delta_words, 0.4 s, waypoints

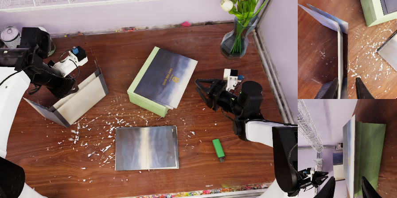R 159 754 412, -74 22 64, 20 97 -10, 44. L -255 674 371, 24 94 24, 71 0 -70, 30. Camera 874, -2 90 43, 100 2 0

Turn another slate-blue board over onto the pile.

R left 8 down 3 away 5 tipaway 2 tipleft 3 close 6 L down 14 away 2 tipaway 1 close 12
